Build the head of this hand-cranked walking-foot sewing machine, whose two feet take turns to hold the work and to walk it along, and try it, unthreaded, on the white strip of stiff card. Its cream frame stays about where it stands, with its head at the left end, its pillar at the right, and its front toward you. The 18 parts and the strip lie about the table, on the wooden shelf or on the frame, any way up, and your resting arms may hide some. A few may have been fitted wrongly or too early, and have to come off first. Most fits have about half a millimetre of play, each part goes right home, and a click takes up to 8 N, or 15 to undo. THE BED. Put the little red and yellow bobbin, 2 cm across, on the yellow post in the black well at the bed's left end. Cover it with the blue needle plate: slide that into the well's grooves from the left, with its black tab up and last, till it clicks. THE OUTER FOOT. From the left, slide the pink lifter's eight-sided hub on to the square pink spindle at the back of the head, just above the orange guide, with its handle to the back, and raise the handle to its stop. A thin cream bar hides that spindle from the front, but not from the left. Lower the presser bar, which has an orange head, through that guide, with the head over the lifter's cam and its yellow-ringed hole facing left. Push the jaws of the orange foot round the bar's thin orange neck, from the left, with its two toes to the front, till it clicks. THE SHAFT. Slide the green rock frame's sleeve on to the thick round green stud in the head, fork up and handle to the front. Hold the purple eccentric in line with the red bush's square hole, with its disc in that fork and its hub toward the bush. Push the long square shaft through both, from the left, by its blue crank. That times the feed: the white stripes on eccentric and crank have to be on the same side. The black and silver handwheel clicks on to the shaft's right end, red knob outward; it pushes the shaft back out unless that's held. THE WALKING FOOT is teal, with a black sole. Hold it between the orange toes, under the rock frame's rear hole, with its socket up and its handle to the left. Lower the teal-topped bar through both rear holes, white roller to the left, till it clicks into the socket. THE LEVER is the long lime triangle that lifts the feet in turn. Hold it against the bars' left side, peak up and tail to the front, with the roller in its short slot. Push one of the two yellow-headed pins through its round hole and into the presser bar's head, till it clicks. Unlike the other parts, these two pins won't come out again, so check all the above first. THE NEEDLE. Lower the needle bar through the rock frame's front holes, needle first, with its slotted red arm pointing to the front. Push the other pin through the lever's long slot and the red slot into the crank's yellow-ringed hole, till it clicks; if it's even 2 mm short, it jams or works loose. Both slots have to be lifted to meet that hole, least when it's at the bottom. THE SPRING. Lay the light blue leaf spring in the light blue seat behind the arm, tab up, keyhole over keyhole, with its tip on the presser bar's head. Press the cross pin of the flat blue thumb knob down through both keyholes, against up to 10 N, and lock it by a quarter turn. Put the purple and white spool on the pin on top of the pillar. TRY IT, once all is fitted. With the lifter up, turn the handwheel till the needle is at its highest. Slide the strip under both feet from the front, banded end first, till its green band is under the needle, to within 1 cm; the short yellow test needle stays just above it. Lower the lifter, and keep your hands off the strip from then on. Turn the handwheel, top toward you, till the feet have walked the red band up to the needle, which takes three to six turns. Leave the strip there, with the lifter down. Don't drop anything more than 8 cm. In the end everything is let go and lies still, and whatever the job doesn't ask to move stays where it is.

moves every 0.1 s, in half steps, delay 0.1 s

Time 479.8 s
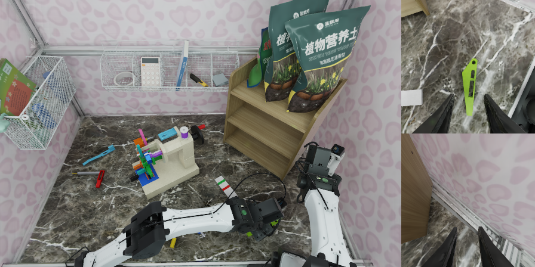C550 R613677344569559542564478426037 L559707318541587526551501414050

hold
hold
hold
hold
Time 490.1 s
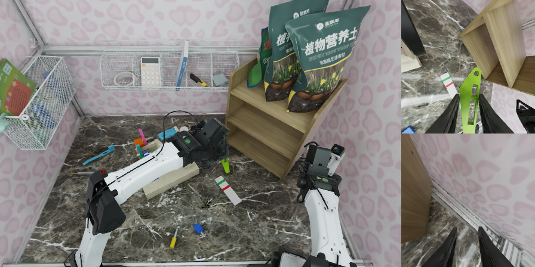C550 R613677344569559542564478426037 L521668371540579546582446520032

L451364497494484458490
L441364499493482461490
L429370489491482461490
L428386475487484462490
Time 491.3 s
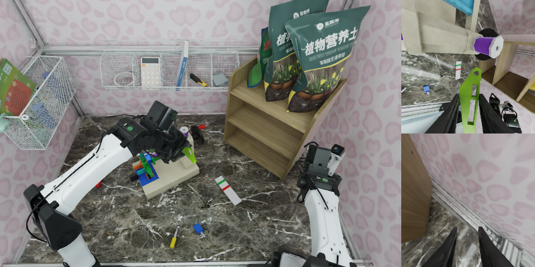C550 R613677344569559542564478426037 L488655364546583532559444559032

L450478448478480490490
L459478457484482491490
L459488455480482493490
L459496453479482496490
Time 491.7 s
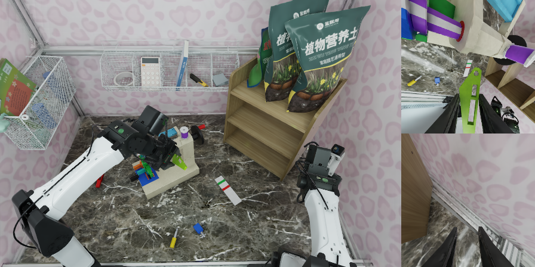C550 R613677344569559542564478426037 L480660357542588523554456572032

L466488461485484495490
L468496457482484499490
L470498457482484499490
L473494462486484499490
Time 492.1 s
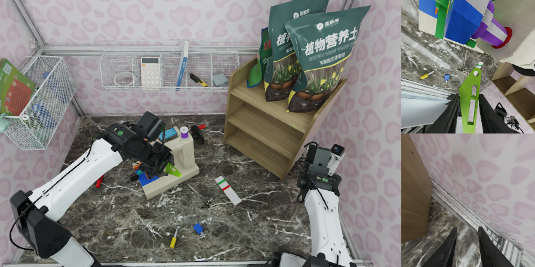C550 R613677344569559542564478426037 L474667352536593512551470581032

L475494464488484500490
L480486469490486500490
L482486471492488499490
L483486475494488499490
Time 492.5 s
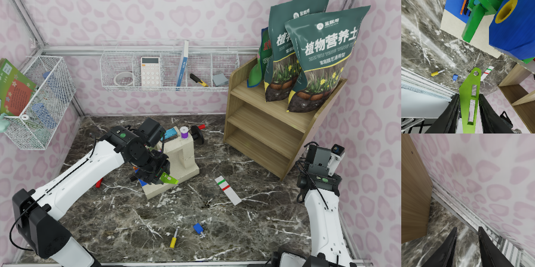C550 R613677344569559542564478426037 L470673347529596503548483586032

L489482482497490496490
L492480487499490496490
L494478489501492494490
L494482489499492496490
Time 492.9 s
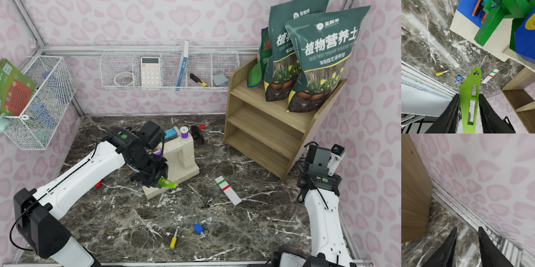C550 R613677344569559542564478426037 L468675345527596499546488588032

L494482489499492496490
L496482489499492496490
R500500498 L496484491499492496490
L499482492501492496490
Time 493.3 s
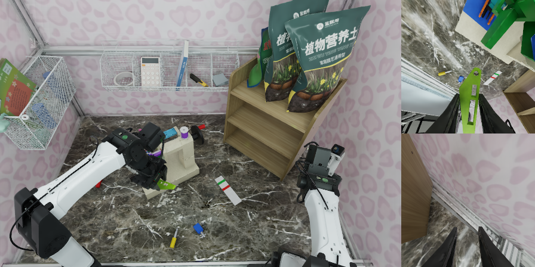C550 R613677344569559542564478426037 L466677343525597496545492589032

L501478496503494493490
L502476498503494493490
L504476497505494493490
L504476497505494493490
L504476497505494493490
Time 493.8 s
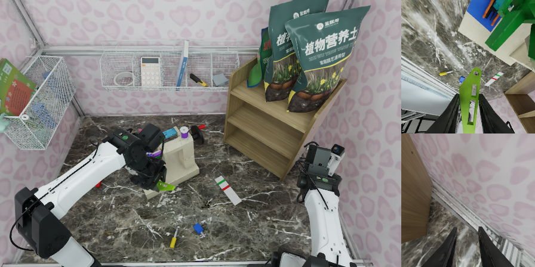C550 R613677344569559542564478426037 L466678343524597495544494589032

L504476499505496493490
L504476499505498495490
L502480500505500495490
L502484502
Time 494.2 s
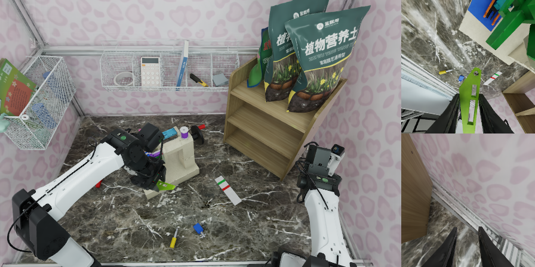C550 R613677344569559542564478426037 L466676342526597496542493590032

L504490501
L503494504
L503496504
hold
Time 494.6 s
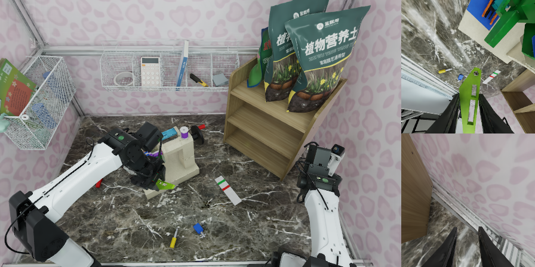C550 R612677344569559542564478426037 L466675342527596497542491590032

hold
hold
hold
hold
R488500500495492495490
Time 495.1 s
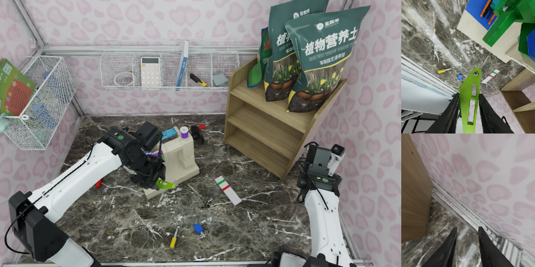C550 R612677344569559542564478426037 L466674342527596498542490590032

R476496502490484492490
R456492502487472486494
R438494503482464481500
R431496501480460477500
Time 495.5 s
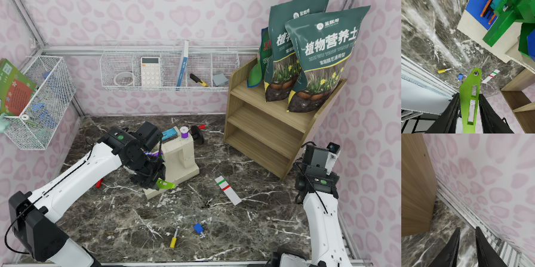C550 R608675345566557548570475433027 L466674342527596498542490590032

R433496498477460474500
R436496495478460471500
R438496495480460469500
R440494497482460469500
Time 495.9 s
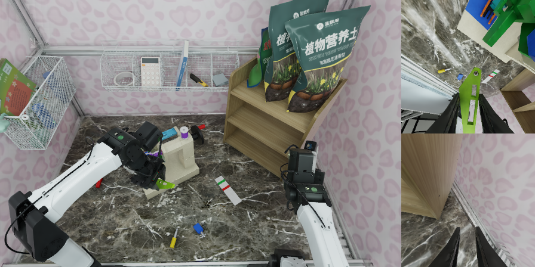C550 R596672347559554560581463454027 L466674342527596498542490590032

R441492499482462467500
R440490503484462466500
R438490505486462466500
R439490509488464466500
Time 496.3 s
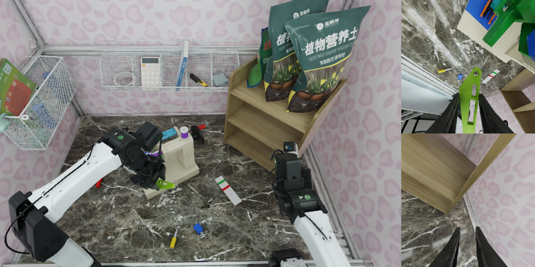C550 R585668348550550571583450476027 L466674342527596498542490590032

R437488514487464464500
R432486517489464463500
R429480521491466463500
R425470524495466462500
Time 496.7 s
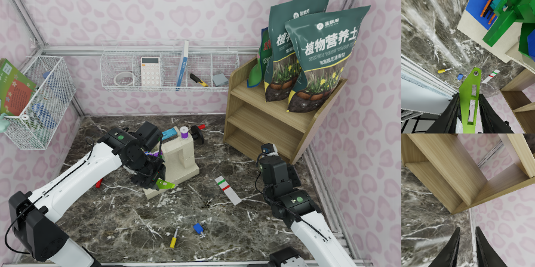C550 R573667350540548578578437499027 L466675342527596498542490590032

R423460526497468464500
R447460522503480473500
R446458518501480473500
R440460515500478469500
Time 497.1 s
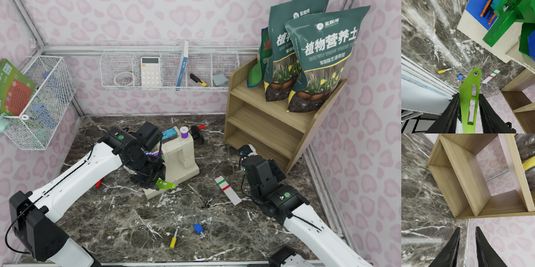C550 R561664354532546583565426516027 L466675343527596498542491590032

R450464513502482475500
R447468508499480472500
R442468503496478466500
R424462498495470462500
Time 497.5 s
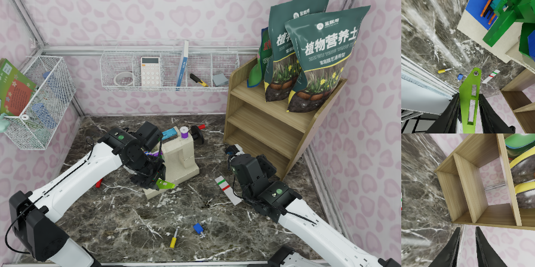C550 R552660355526544586553419525027 L466675343527596498542491590032

R424464494492468459500
R430470486494470456500
R430474484494470454500
R431482480494470454500
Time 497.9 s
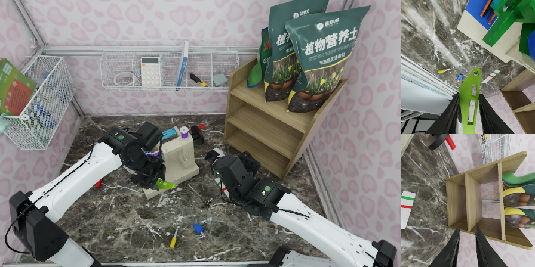C550 R538654355516543589532413537027 L466675343527596498542491590031

R431484478494470454500
R431486476496468456500
R428490475496468456500
R428496473498468458500
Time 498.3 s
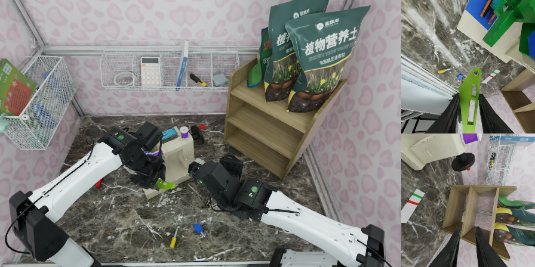C550 R525652351507544589507411544027 L466675343527596498542491590031

R424498471498468458500
R423504467498468458500
R421506468501468459500
R445504478502476469500
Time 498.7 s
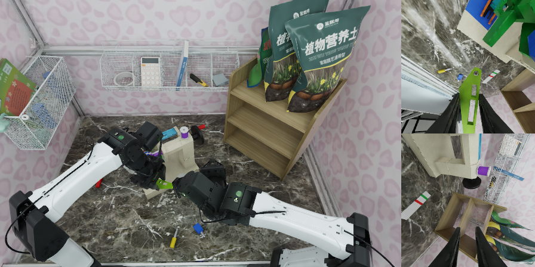C550 R513652347499546589485412546027 L466675343527596498542491590031

R447508475502478469500
R440508470503476471500
R440506472501478473500
R437514469501476473500
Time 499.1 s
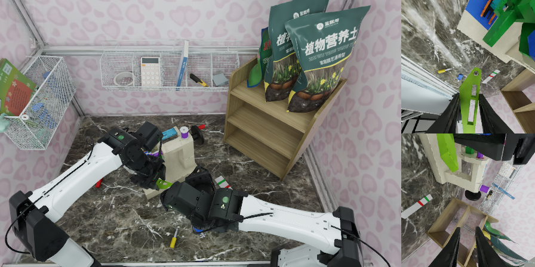C550 R501654342491548587464417542027 L466675343527596498542491590031

R437516465501474471500
R439516465501476473500
R440518462502476475500
R447516467502480477500
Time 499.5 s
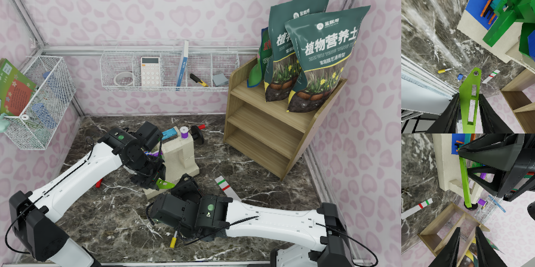C550 R492656338486550586451422538027 L466675343527596498542491590031

R453516468502480479500
R458514471503484481500
R472510481501488486500
R472508483502490489500
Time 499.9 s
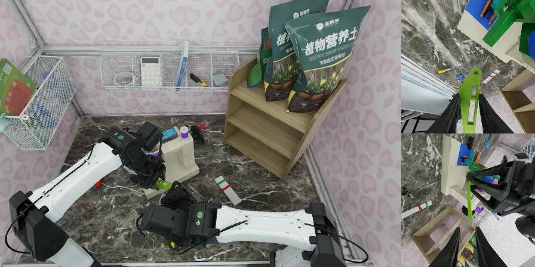C550 R485658333482551584440427532027 L466675343527596498542491590031

R477508484502492489500
R474508480501492492500
R474510480501492492500
R476510482501492492500
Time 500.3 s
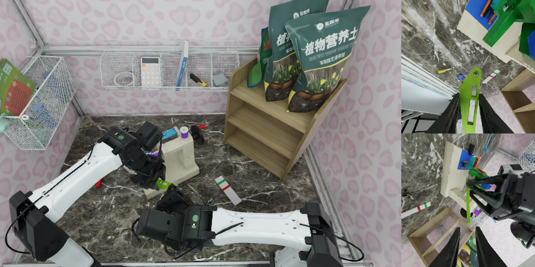C550 R482659331481551584437428529027 L466675343527596498542491590031

R479510484500492490500
R477510484500492490500
R481510485501494492500
R486508488501496494500
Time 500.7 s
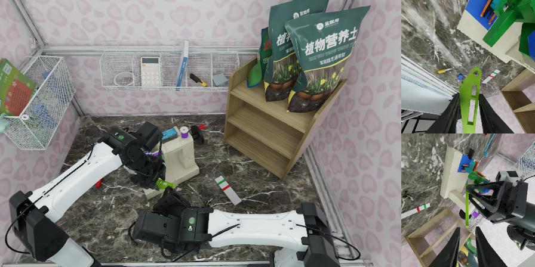C550 R480659330480552583435429528027 L466675343527596498542491590031

R490508492501496494500
R490508492501498494500
R490508492501498494500
R491508494501498494500
R495506495
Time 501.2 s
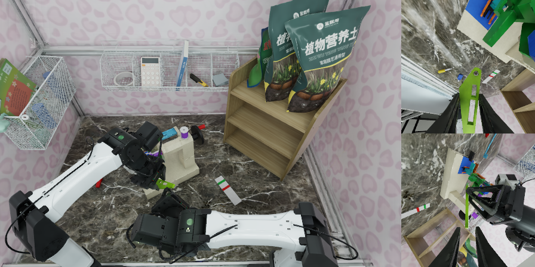C550 R478660329479552583433431527027 L466675343527596498542491590031

hold
hold
hold
hold
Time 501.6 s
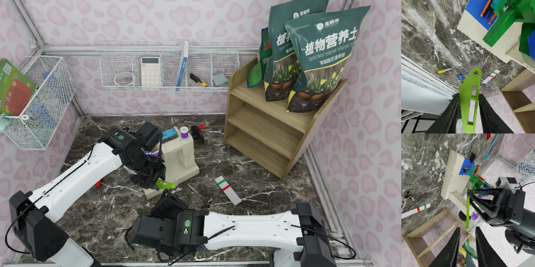C550 R478660328479552583432432526027 L466675343527596498542491590031

hold
R489500518507498505500
R481502530509496506500
R481504532510496508500
R488510537509498504500
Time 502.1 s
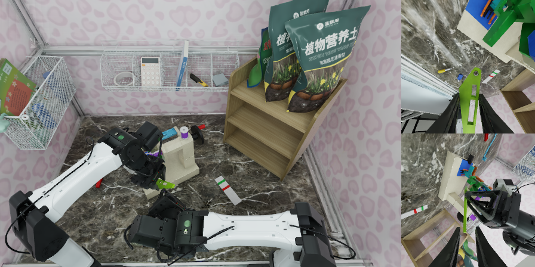C550 R476661330477551583432431524027 L466675343527596498542491590031

R494510534507498503500
R496512531
R498512525
R500514520
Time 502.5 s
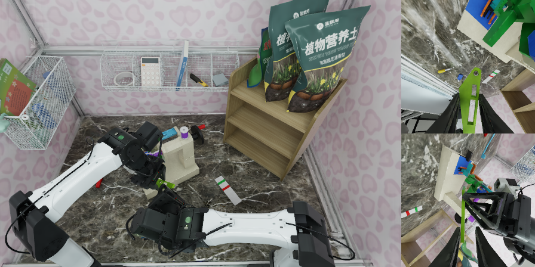C550 R475662334477548585432430521027 L466675343527596498542491590031

R501516518500498500500
R503520518498500498500
R503520518
R503522518
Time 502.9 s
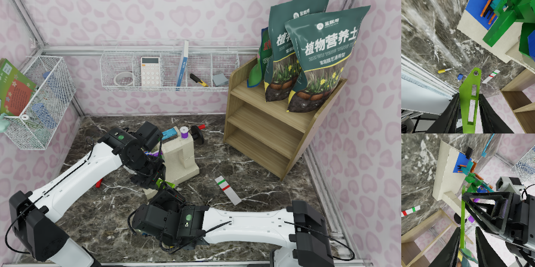C550 R475662336478547586431430520027 L466675343527596498542491590031

R503522514
R501520508
R499518504
R499516504
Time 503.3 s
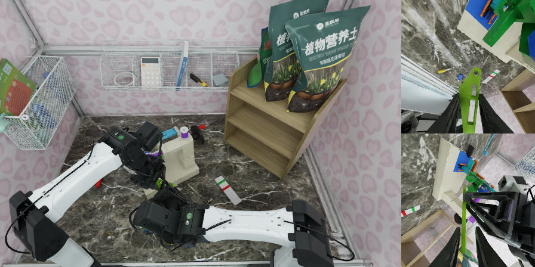C550 R476663338478547586431430521027 L466675343527596498542491590031

R501516504
R501516504
R501514504
R498506502
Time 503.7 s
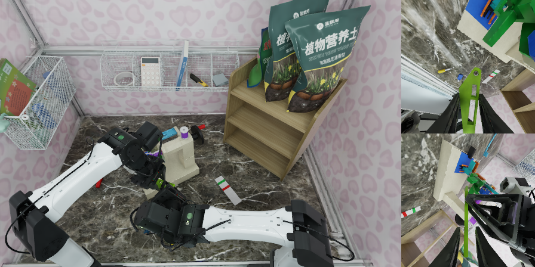C550 R476665338478547585431431521027 L466675343527596498542491590031

hold
hold
hold
hold
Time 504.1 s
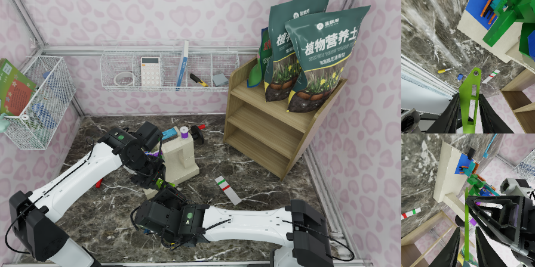C550 R475665338477548585432430521027 L466675343527596497542491590031

hold
R502500502500500498474
R502500502500500498474
R502500500500500498491
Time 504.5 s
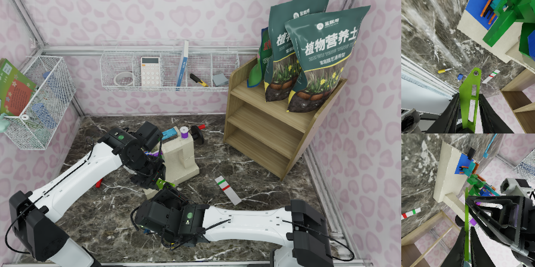C550 R475665338477548585431431521007 L466675343527596498542491590032

hold
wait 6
L500500498500500500527
L500500498500500500527
L500500500500498500524
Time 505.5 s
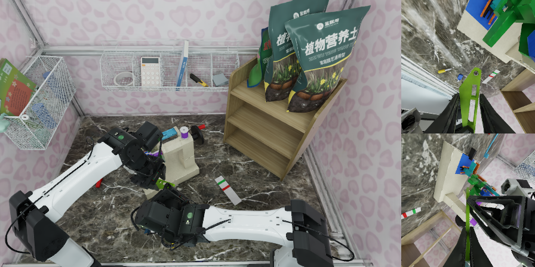C550 R476666338478548585431431521006 L466675343527596498542491590045

hold
R498496500
R498494500
R498494500
R498496500
R498496500
R498496500
R498496500
hold
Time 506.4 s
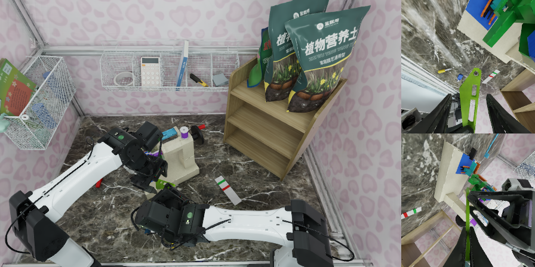C550 R476666338478549585431431522006 L466675343527596498542491590057

hold
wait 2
R490500502499504514496 L488480492498504502500
R478500502496508531495 L479458486496506503500
R468500504492510544495 L463440499506516499500
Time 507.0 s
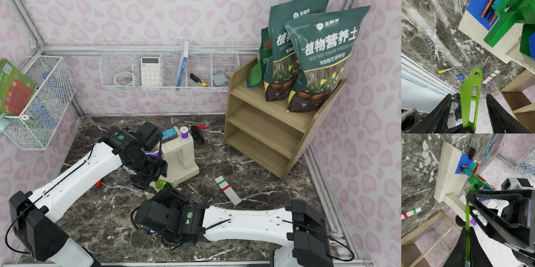C550 R475665338477548585433429522006 L466674342526596497542491591057

R462504505489512551495 L448434518517524493500
R462508505488512555495 L426458530525532491500
R462508505486512555495 L421472533533538490500
R472508505488508543495 L445484520527534491500
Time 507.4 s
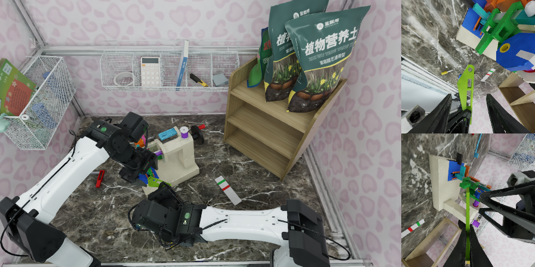C550 R471665339472546585451418528006 L457666346529596502547484587057

R474512505488508543495 L449494524529536493500
R473514507488508545496 L450496536533538492500
R476518504488508537496 L454496535529532493500
R477522506486508537495 L453486543535534493476
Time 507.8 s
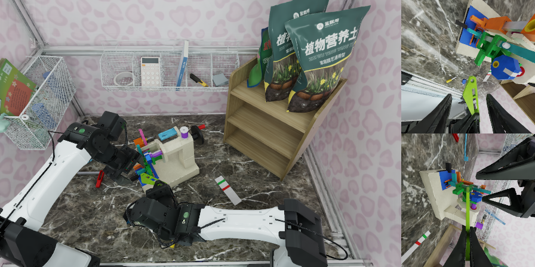C550 R468665340467543584470411534006 L446666349532594508556474579057

R477524506485508541495 L454480551539538493476
R481520506488506535495 L461484544533530494487
R479520506489508539495 L463480554538532495500
R475522509487508541496 L467478561540536497500
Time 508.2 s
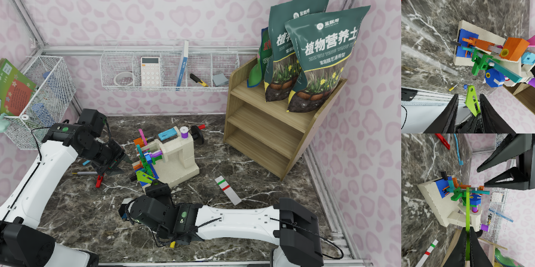C550 R465666341464541584487409539006 L438665355536592517563463568034

R479522508488506535496 L471478554536530497500
R479524508487506539495 L470476567538532499500
R477522508486508543496 L472472580542536498500
R481520506488506537496 L477474573538530497500
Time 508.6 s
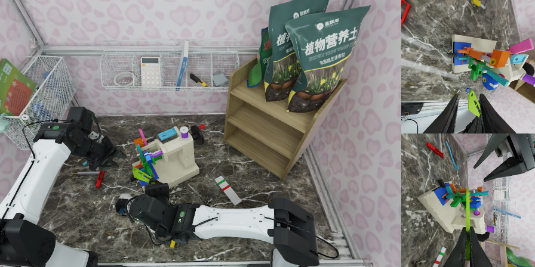C550 R463667342461538584504410543006 L433663361539589524570455555034

R477522508487506539495 L476474578540532499500
R475522509486506545496 L476472582545536500500
R472522511483508552495 L470472593551540503500
R470524512482508554495 L469476597554542504500
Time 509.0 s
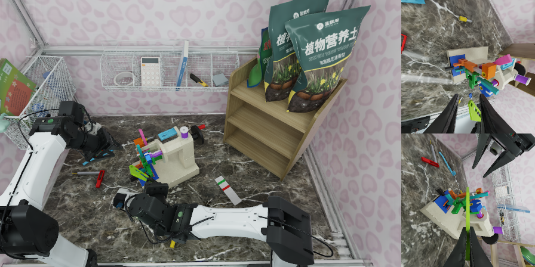C550 R460668343459536584519413546006 L429662369542586529575448542034

R467522510480508557495 L475480594556544506500
R465522510480508559496 L479482593556544506500
R465522508480506559496 L480486589558544508500
R465520508480506559496 L481490587559544510500
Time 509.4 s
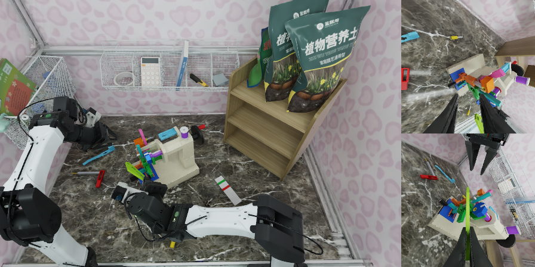C550 R455671345455531584544426551006 L424662382547579538581444516034

R467518508480506559496 L483494584559544510500
R467518510480506559495 L485498584559544511500
R469518510480506559496 L489506581557546512500
R472516511481506561496 L490508579559546511500
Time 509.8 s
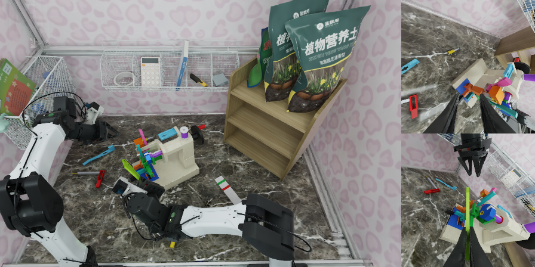C550 R450674346452527583563444554006 L422666391552574543584446491034

R474512513481506561495 L494514576559546513500
R476510515483506560496 L495518572559544513500
R481510516483506560495 L499526569557544514500
R483510515482506558495 L500538567555544512500
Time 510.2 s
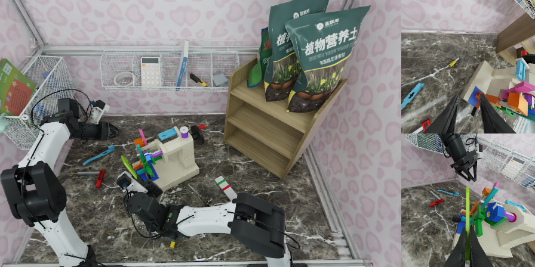C550 R447676349450521584577467554006 L421671399557568547582455465034

R486516515481506552496 L502552565553546511500
R489522516482506546496 L505558562553546511500
R492520512488502533495 L509560559553546511500
R493512505492500522496 L513556559555544510500
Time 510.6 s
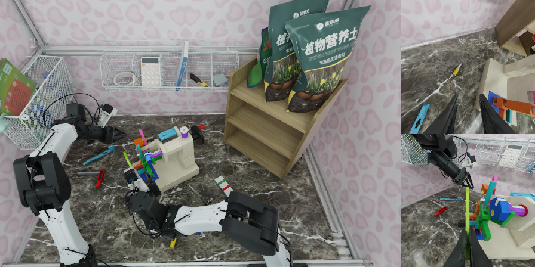C550 R445679351450517585585488552006 L422683405563563545575466443034

R496504501497498515496 L511530547548534507500
R496502499498496511496 L513530548546534506500
R496504499499496508496 L517534550546536506500
R496508499499496506496 L517532546541532503500
